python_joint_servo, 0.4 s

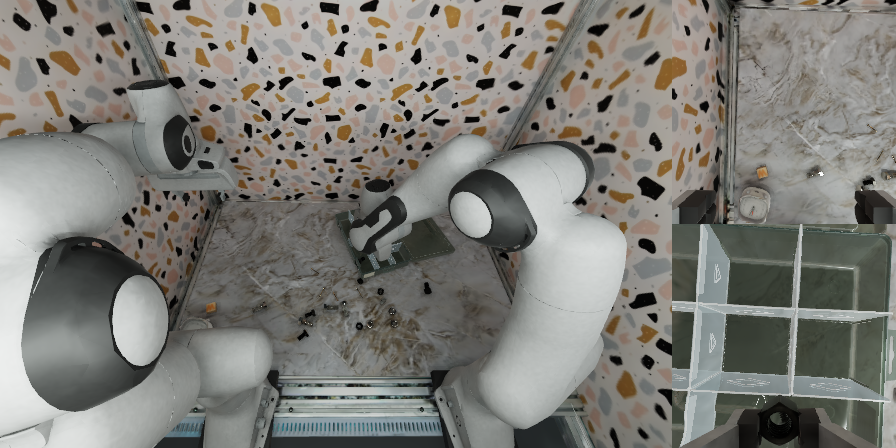R joints 31 23 -3 -134 0 155 141, 451 -62 90, 0 -2 -100, -92 -39 1, 20. L joints 5 -27 8 -141 4 114 54, 389 406 382, 0 0 -100, 3 -100 0, 78. Camera -131 68 894, 65 -1 -76, 0 -100 1
right.servo_j([0.543, 0.394, -0.049, -2.335, -0.005, 2.712, 2.461])
right.gripper.move(0.020)
left.servo_j([0.091, -0.472, 0.147, -2.464, 0.071, 1.992, 0.949])
left.gripper.move(0.078)

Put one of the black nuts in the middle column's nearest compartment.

right.servo_j([0.487, 0.328, -0.040, -2.486, 0.043, 2.815, 2.428])
right.gripper.move(0.009)
